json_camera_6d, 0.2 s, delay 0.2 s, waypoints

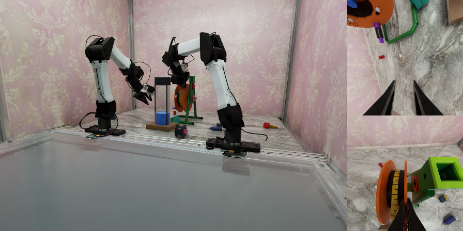R 64 -171 1195, 35 56 75, 89 4 -45, 5. L -156 -90 1270, 53 73 42, -51 68 -53, 34. Camera 273, 0 -98 -19
{"right": {"position": [0.064, -0.171, 1.195], "rotation": [0.282, -0.826, 0.489, 0.894, 0.040, -0.447], "gripper": 0.005}, "left": {"position": [-0.156, -0.090, 1.270], "rotation": [0.675, -0.066, -0.735, -0.510, 0.679, -0.529], "gripper": 0.034}}

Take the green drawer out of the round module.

{"right": {"position": [0.064, -0.174, 1.195], "rotation": [0.287, -0.828, 0.482, 0.896, 0.054, -0.441], "gripper": 0.000}, "left": {"position": [-0.285, -0.088, 1.277], "rotation": [0.860, 0.392, -0.326, -0.466, 0.343, -0.816], "gripper": 0.034}}
